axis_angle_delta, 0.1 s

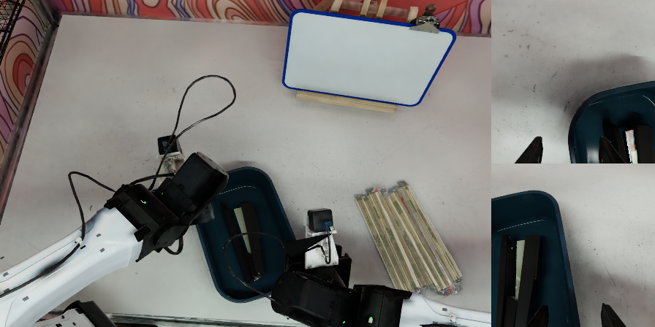R 175 -36 100, 73 23 -65, 21 -97 -11, 45. L 249 172 99, 49 2 -87, 23 -97 11, 46. Camera -14 58 838, 42 2 -91, 7 -100 1

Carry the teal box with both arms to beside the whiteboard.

right position: 0.0 0.1 -0.9; rotation: -0.71 0.63 0.31 0.4; gripper: 4.5
left position: 0.2 -0.2 -0.7; rotation: -0.56 -0.80 -0.20 0.2; gripper: 4.5
